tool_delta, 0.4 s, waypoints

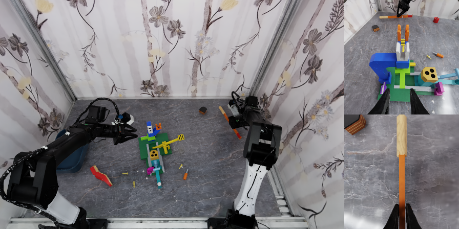R 333 855 642, -17 87 46, 95 2 30, 8. L -178 723 485, 84 50 23, 26 0 -97, 25. Camera 903, 0 77 64, 100 0 0

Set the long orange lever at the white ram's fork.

R555438413512511485492 L546526477513493464501
